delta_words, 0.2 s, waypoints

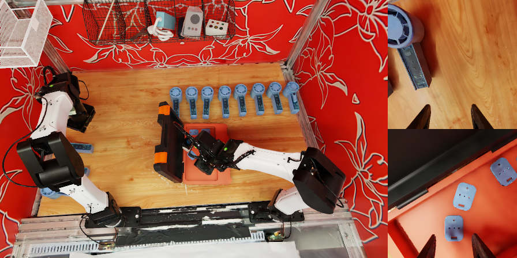R 27 837 296, -34 92 21, 51 0 86, 42. L -430 766 422, -18 98 7, 27 -2 96, 49. Camera 888, 0 88 47, 100 0 0

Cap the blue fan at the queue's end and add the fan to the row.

R down 1 tipaway 0 open 1 L left 45 near 40 tipaway 1 ccw 10 tipleft 6 open 1
